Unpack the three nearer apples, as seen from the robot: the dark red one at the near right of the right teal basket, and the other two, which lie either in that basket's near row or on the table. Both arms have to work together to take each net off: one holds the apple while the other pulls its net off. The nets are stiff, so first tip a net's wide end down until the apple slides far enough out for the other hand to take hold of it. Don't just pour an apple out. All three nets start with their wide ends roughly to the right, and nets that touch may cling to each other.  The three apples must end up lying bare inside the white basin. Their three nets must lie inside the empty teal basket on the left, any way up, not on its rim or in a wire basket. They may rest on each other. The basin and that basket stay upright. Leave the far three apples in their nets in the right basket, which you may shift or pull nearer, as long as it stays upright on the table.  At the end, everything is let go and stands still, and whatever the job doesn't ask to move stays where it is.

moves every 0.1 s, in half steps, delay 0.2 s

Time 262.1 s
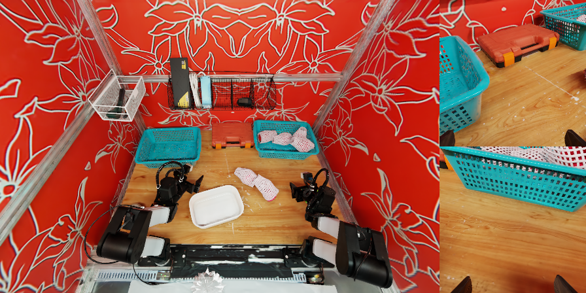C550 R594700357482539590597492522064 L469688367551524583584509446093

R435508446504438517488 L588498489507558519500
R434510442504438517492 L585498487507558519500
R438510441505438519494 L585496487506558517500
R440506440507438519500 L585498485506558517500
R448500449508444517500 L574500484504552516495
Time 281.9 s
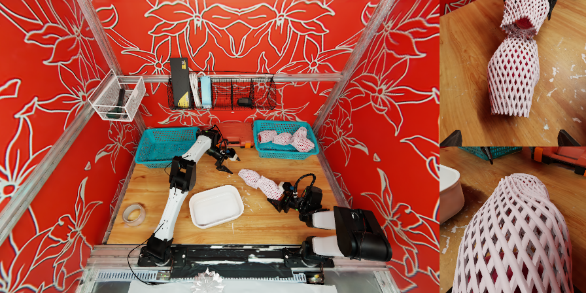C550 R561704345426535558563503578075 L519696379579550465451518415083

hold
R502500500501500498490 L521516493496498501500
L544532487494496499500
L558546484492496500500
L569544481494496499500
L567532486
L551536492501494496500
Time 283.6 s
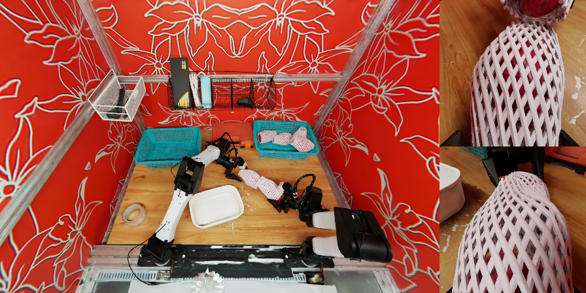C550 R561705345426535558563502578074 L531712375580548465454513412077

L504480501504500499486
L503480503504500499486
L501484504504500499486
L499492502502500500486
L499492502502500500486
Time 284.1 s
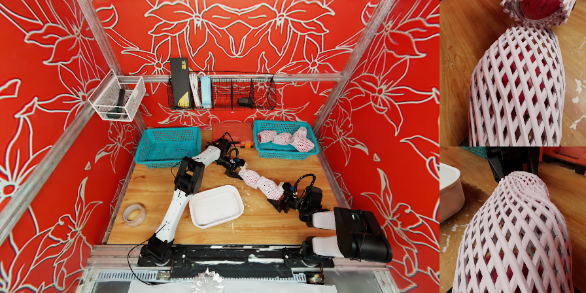C550 R561704345427535558563502578074 L532710374580548465454513412055

L499492502502500500486
L499494502502500500493
L499494502502500500493
L499494502502500500493
L500496500
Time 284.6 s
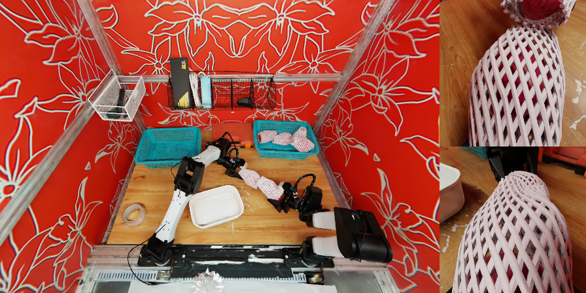C550 R561704345427535558563502578074 L532710374580549465454514413053

R503502497 L491496506
R506502492 L484498510
R510502489 L478498512
R511504487 L477502514
R509508485 L476508510
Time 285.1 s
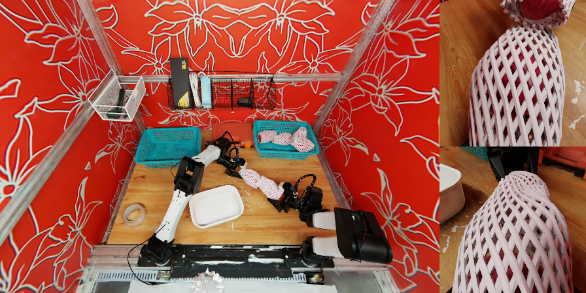C550 R562703345426534559562500578074 L531708375580549465453515413053

R504508485 L479512507
R503504485 L480520503494502499490
R501500487 L483520504494502499490
R501498487 L481524507492500500490
R499498486499494504490 L481534505490500502490
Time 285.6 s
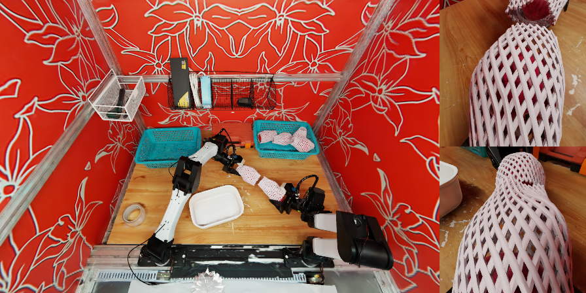C550 R564705344428536560564501577074 L528703378581549467453519414053

R497498488499494504490 L485542499488500503490
R495498489499494504490 L489548497488500503490
R494496491501494504490 L492554494486500503490
R494494493503494503490 L494554493486500503490
R495494495503496503490 L494554493486500503490
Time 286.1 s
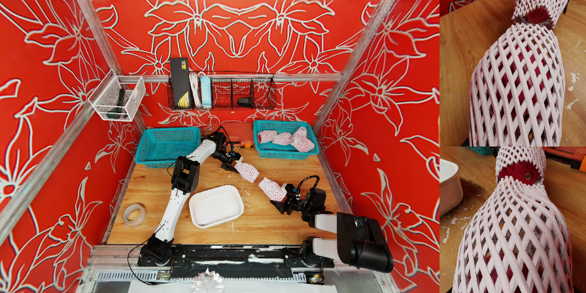C550 R565705343428537559564502577074 L526701379581549468453520414053

R495496495 L494554493486500503490
R497496497 L495548495488500503490
L495534497492500502490
L498512499
hold
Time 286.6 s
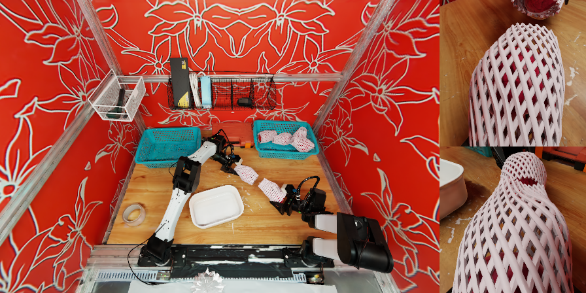C550 R564704342426535558562503578074 L526708378580549465453514413053

L500496500
L500496500
hold
hold
R489502488503490505505 L500498500500500500505
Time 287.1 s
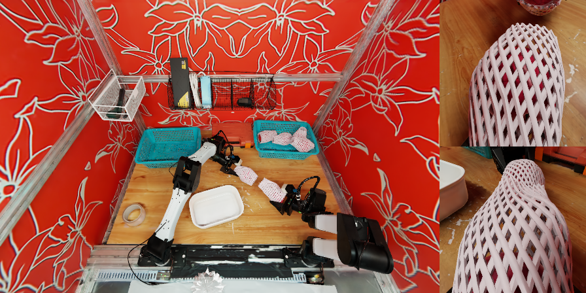C550 R564704342426535558562502578074 L525708378580548465453514413053

R477502475506480509500
R467502465507472513500
R463500460512468514500
R467500465514470513500
R470502470513474511500
R479504482510482508500
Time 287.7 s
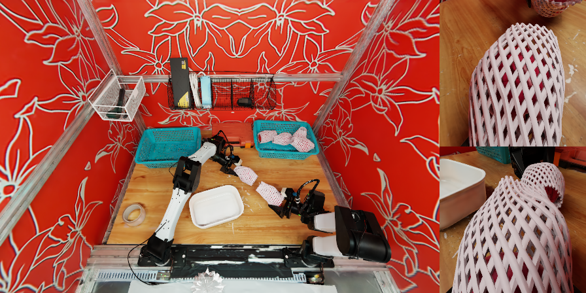C550 R559706336417527548551505586075 L525708378580548465453514413053

R485504491511488503500
R491502496508492500500
R491500496506494501500
R493498496504494499514
R493502496502494500507
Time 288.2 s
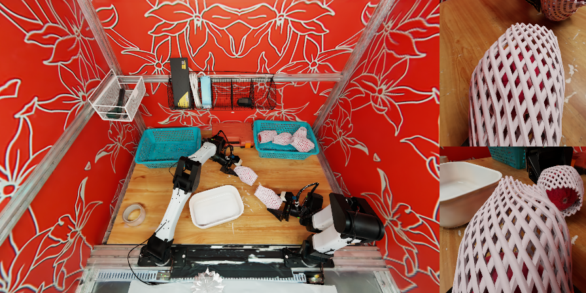C550 R558706335414523546547502588077 L525708378580548465453514413053

R492504494
R493504496
R493504496
R495504497
hold
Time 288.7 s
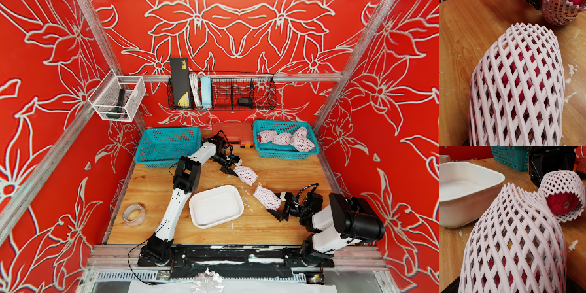C550 R557706335413523544545500589082 L525708378580548465453514413053

R500502500496500501517
R500502502498500500517
R500500502498500500509
hold
hold
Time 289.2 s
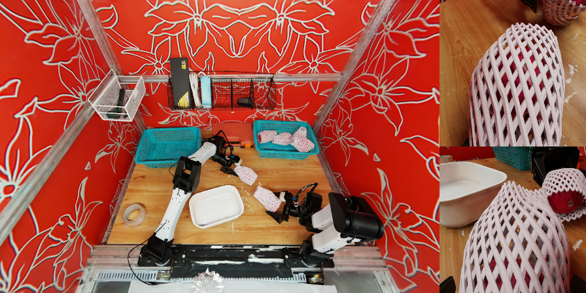C550 R557707334413523543545502589097 L525708378580548465453514413053

hold
R504478499
R507458496
R516434496
R520432491494500501500
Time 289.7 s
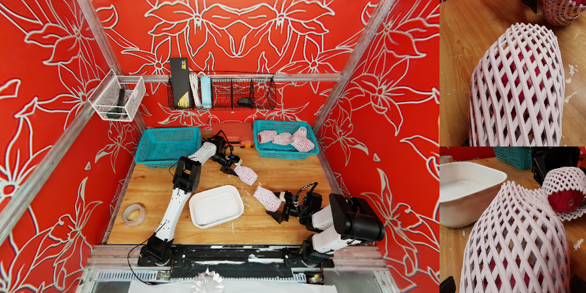C550 R557703335413523543544500590097 L525708378580548465453514413053

R533444500481496507500 L500490500500500502500
R539458507473490509500 L500484500501500504500
R534472506472488511500 L500482500
R523500511476486510495 L500482498502498508500
R513516519484486510495 L501482498502496510500
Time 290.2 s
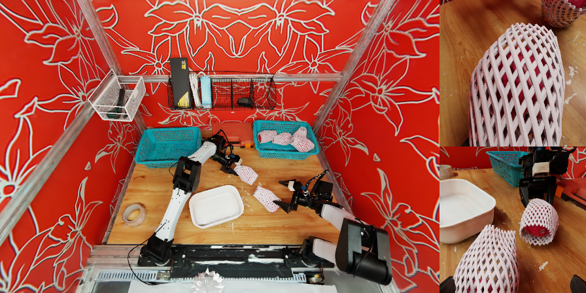C550 R566689343412523540541499591096 L526706379580548465453515413053

R511520530492488508491 L501482498505496511500
R507524546497490505490 L500478500507492513500
R501526555501490504490 L500476502507490513500
R495526557501492504490 L503478503509490512500
R488536559503492503490 L506482507509488512500
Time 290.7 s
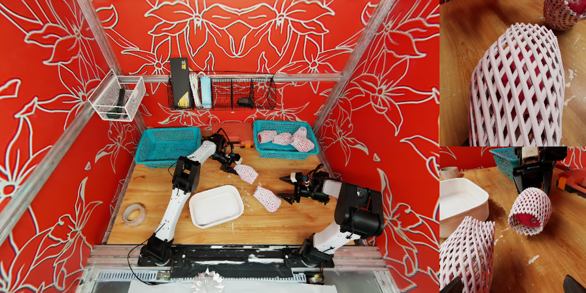C550 R568694351408523533535505594082 L525704378580550467455513411053

R480540561505494503490 L507490504509486510500
R479540559504496501490 L507492504507486511500
R474540564504496501490 L510492508508484508500
R473538568504498501490 L511492512510482506500
R481528556502500501490 L511492512510486506500
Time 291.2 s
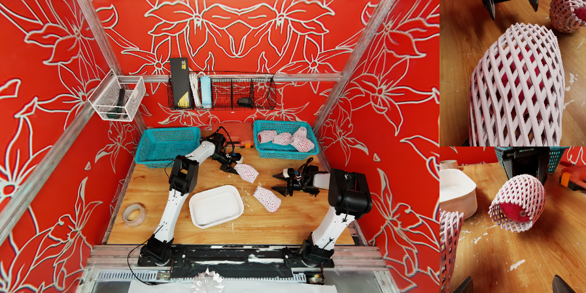C550 R563703361406522527528502596062 L525703378580553472461511409053

R473522542500502500490 L512494514510486506500
R471514532500504500491 L512494516511486503500
R473514523500504500495 L508496508509488504500
R487516514496506499500 L508492508510490508500
R501514512493508498500 L511490510513492509500
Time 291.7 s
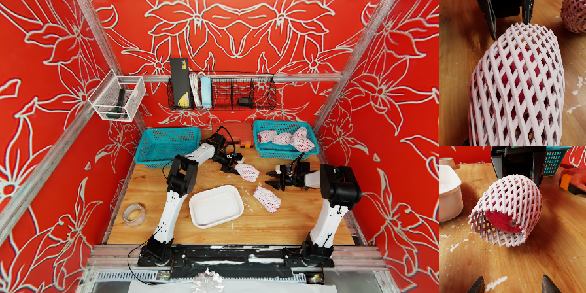C550 R556706368405520525525499597046 L526705379581554478468509406053

R506512509495508497500 L512482507515494519500
R505514505493506498500 L514474505517496529500
R505514503493506498500 L513464503518496533500
R504516501493504498500 L512462505518496533500
R504514499493504498500 L502472501514496532500
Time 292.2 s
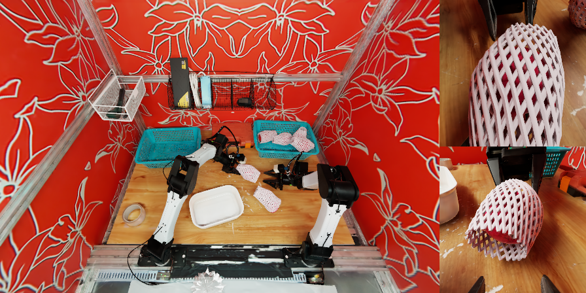C550 R556706370406520526527499596046 L528703379576562481468511406053

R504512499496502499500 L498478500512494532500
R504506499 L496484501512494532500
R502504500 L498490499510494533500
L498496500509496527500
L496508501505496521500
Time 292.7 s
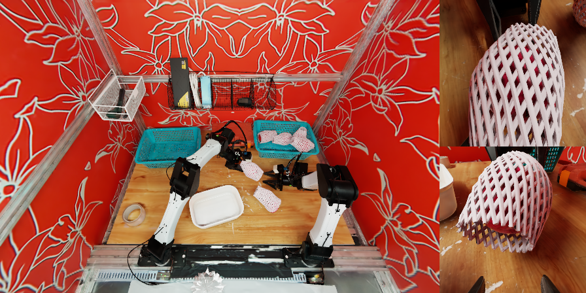C550 R556708369406521527528501596046 L530695379566574486466514407051

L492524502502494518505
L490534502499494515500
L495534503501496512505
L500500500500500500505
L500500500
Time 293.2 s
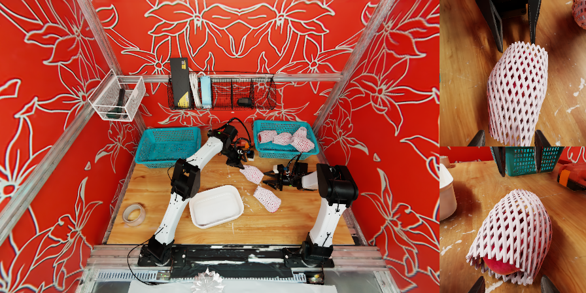C550 R556708369406521527528501596046 L530693379564576488466514407043

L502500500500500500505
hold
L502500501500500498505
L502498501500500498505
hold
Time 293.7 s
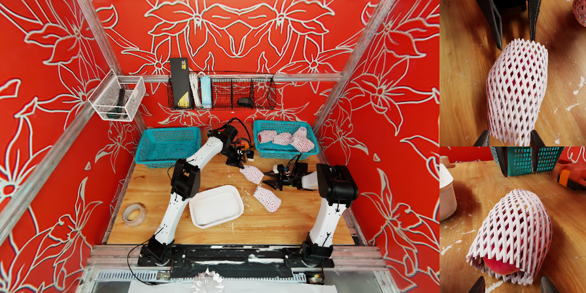C550 R556708369406521527528501596046 L530694379563577488466514407034

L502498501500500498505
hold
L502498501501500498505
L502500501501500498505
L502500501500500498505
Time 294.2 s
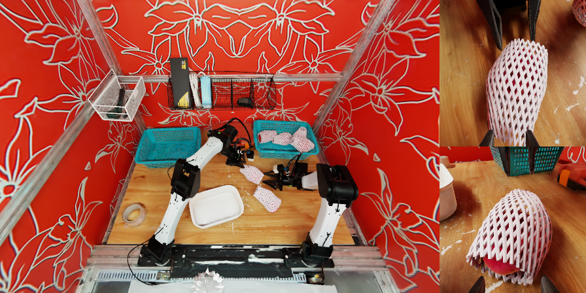C550 R556708369406521527528501596046 L530694379563577488466514407027

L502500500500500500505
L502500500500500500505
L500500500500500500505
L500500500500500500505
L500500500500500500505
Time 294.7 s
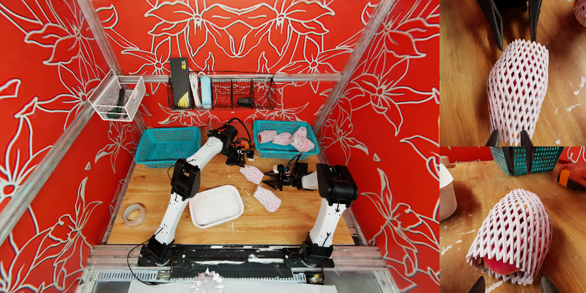C550 R556708369406521527528501596046 L530694379563576488466514407019

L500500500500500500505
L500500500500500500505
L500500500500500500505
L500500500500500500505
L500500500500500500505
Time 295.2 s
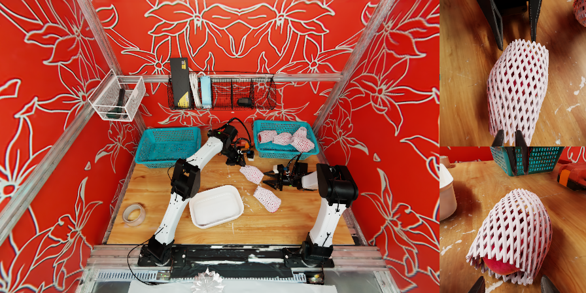C550 R556708369406521527528501596046 L530694379563576488466514407010

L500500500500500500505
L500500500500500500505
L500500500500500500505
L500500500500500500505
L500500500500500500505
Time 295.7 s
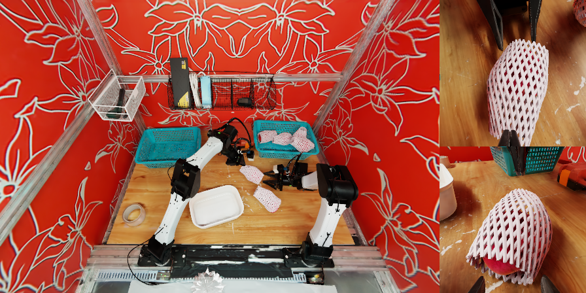C550 R556708369406521527528501596046 L530694379563576488466514407002

L500500500500500500505
hold
L497504503494504491540
L494508508486508483540
L492512510482512476540
L484516510479514472540
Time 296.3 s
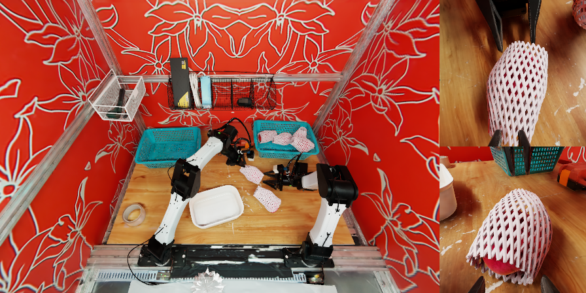C550 R556708369406521527528501596046 L531694380567573484465512407044

L483514504477514473537
L491510496479516472518
L505514486484514477500
L511524477486512483500
L519530475491508490500
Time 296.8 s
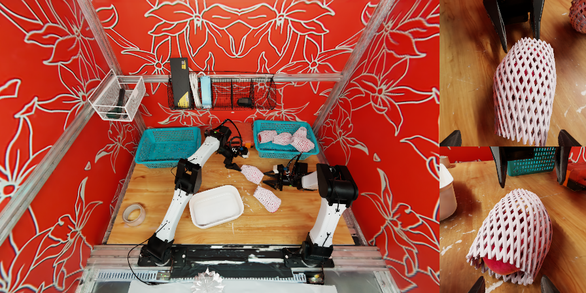C550 R556708369406521527528501596046 L529699383576560473461508408084

L521542478494506493500
L524546482497504497500
L530534487
L524522490
L515516494
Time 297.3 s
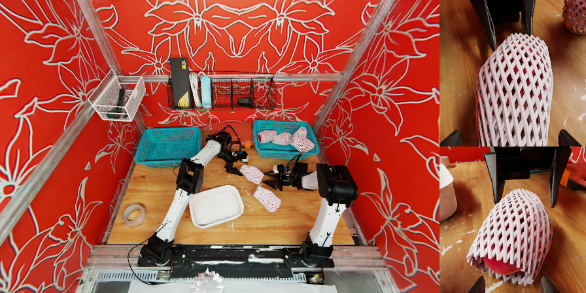C550 R556708369406521527528501596046 L532706380576557469459506409084

L507508496
L503504495
L501506494
L500506492
L500502492496500501495
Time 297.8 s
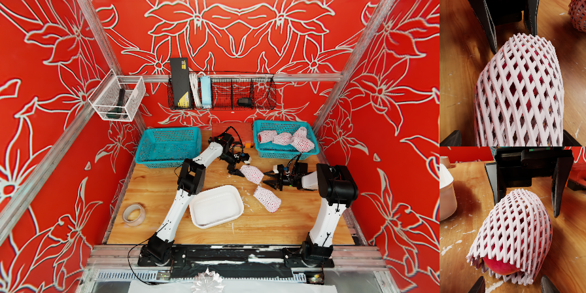C550 R556708369406521527528501596046 L534708380577556470459508409084

L500502492496500501495
L500502492496500501490
L501498494498500500490
L501496496500502500490
L501494498501502498490
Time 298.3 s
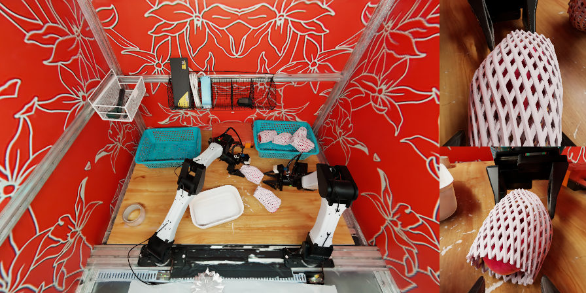C550 R556708369406521527528501596046 L534709379577556469459505409073

L500492502501500498490
L500492502501500498490
L500492502502500500490
L500494502502500500490
L499494502502500500490
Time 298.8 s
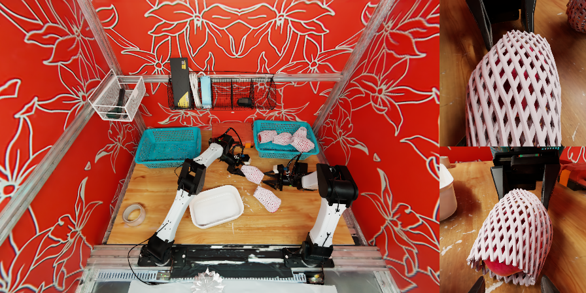C550 R556708369406521527528501596046 L534709379577556469459505409058

L500494502502500500490
L500494502502500500495
L499494502502500500495
L498478500503500505495
L496462501506498509505
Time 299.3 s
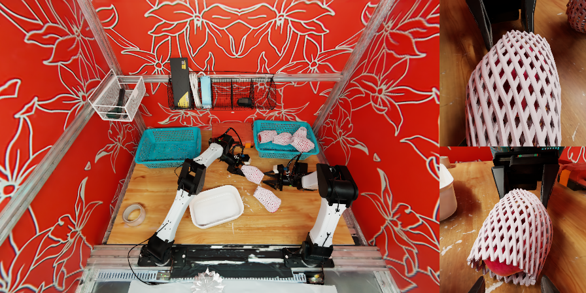C550 R556708369406521527528501596046 L534709379577556469459505409056

L490456502507492513500
L483456504510486516500
L474466504507480513500
L472482511509478510500
L477500516509480510500
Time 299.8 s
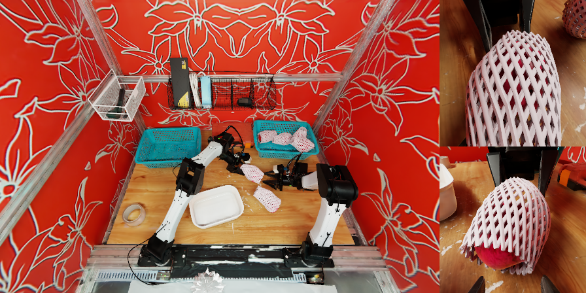C550 R556708369406521527528501596046 L532703377575560472463503407056

L485510522509484510500
L493500522513488519500
L498486519515490527500
L502474516517492535500
L505464511517494537500
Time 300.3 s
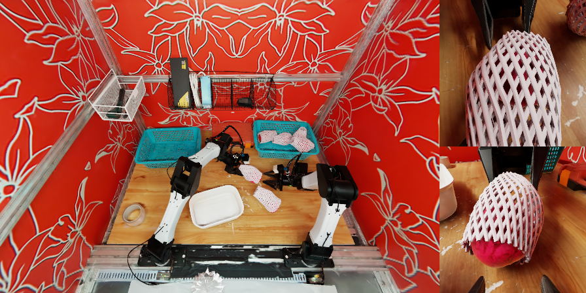C550 R556708369406521527528501596046 L529705378572566478469503405056

L505472503514496540500
L495492497509494545500
L485520499501494539500
L477546499495492532500
L473558498490492525500
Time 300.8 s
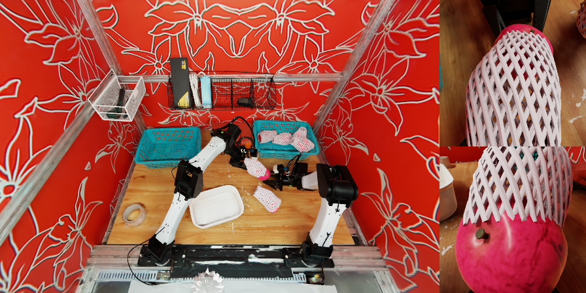C550 R556708369406521527528501596046 L535690379562578489467513406056

L478554501492494518500
L483546504494494516500
L487544505495494514500
L489538505495496512500
L493520506498498507500
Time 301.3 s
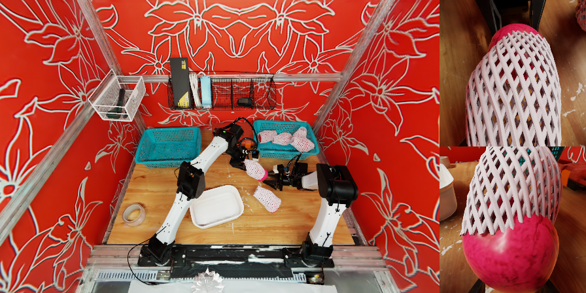C550 R556708369406521527528501596046 L532695378555582487468507406056

L497504505
L503490503
L502486501
L502488501
L502490501
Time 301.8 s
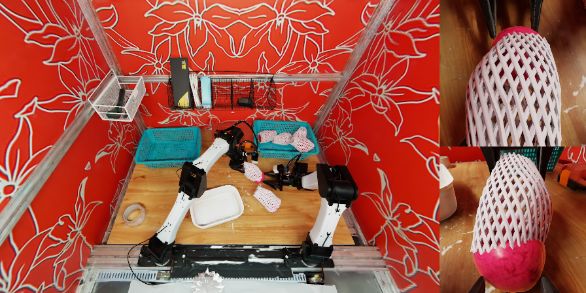C550 R556708369406521527528501596046 L531699378552584486469504405056

L502490501
L502492501
L502492501
L502494500
L502496500
hold
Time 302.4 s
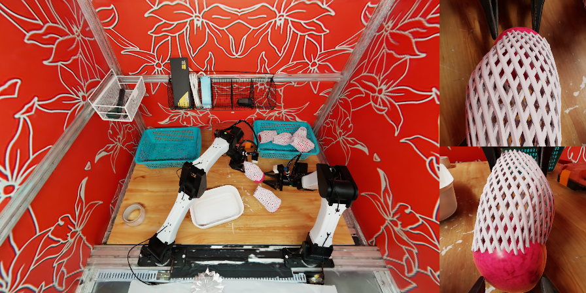C550 R556708369406521527528501596046 L532698378553584487469505405056

hold
R500502500500500500540
R498506499500500500540
R495508497500500500532
R493510498500502500513
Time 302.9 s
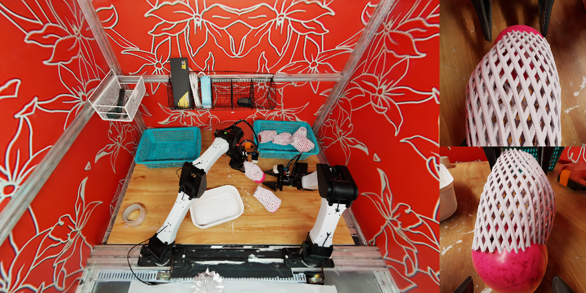C550 R556708369406521527528501596085 L532698378553584487469505405056

R488508501500502500506
R483506504
R477502508
R478502510
R481502513
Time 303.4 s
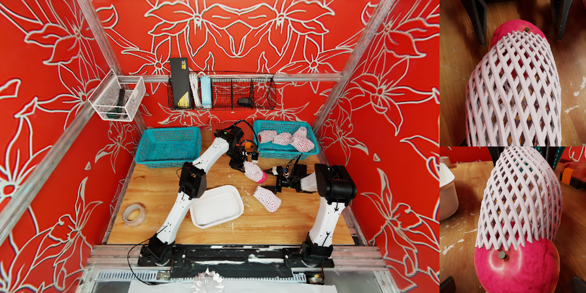C550 R554709368405520526527502596097 L532698378553584487469505405056

R483502514
R483504514
R486504512499504496495
R492504510499504496495
R496504509499504496492
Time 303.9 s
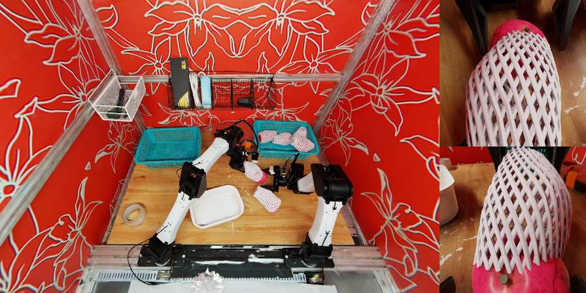C550 R551709369405520526526502596094 L532698378553584487469505405056

R498504509501504496492
R498504509501504496492
R498504509501504496492
R498502509501504498492
R499500506501502498492
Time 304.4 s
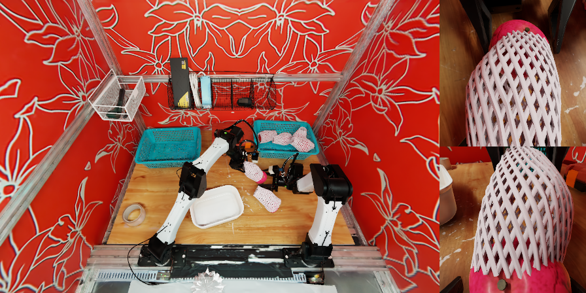C550 R551710369406521526527502596081 L532698378553584487469505405056

R499500504500502500492
R500500500500500500492
R500500500500500500492
R500500500500500500492
R500500500500500500492
